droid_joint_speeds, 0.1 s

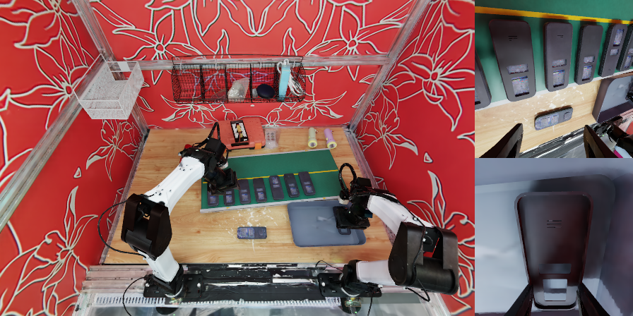R joints -10 81 42 -52 1 -8, 200 -341 26, -1 1 -100, -5 -100 0, 46. L joints -23 99 82 -61 23 -30, 306 103 136, 2 -44 -90, 8 -89 44, 61. Camera -99 63 864, 61 2 -79, 0 -100 -2

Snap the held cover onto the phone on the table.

[0.10, -0.08, 0.45, -0.53, -0.21, 0.10, 0.99, 0.00, 0.00, 0.00, 0.00, 0.00, 0.00, 0.34]
